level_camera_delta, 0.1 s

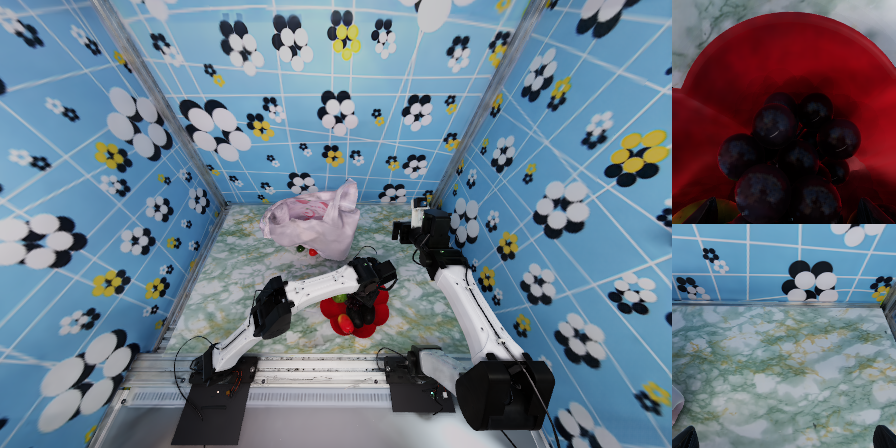R 251 545 444, -1 50 86, 100 0 1, 92. L 83 746 285, 1 97 24, 81 13 -56, 77. Camera 799, 0 77 64, 100 0 0

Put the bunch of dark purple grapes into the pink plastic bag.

R500500500 L500469497503501495460
